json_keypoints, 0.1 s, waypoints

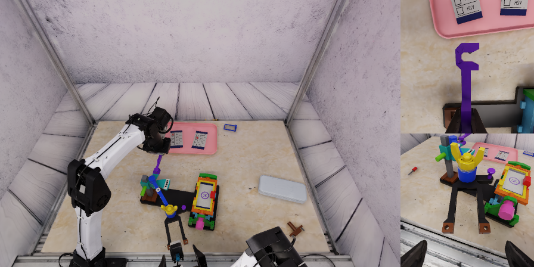R 17 -1 156, 84 25 -48, 29 -96 2, 89. L 406 98 165, 26 -7 -96, -17 -98 2, 9. Camera -133 -67 892, 66 0 -75, 0 -100 0
{"right": {"points": [-83.8, -30.8, 213.2, 1.4, 50.5, 154.3, 33.0, -53.3, 156.8]}, "left": {"points": [374.5, 106.9, 280.1, 403.4, 84.3, 164.9, 408.4, 112.6, 164.2]}}

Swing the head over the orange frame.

{"right": {"points": [-84.1, -30.3, 212.1, 1.6, 51.1, 153.5, 32.9, -53.9, 156.0]}, "left": {"points": [375.1, 106.6, 273.9, 404.2, 87.1, 158.7, 408.1, 107.9, 158.1]}}
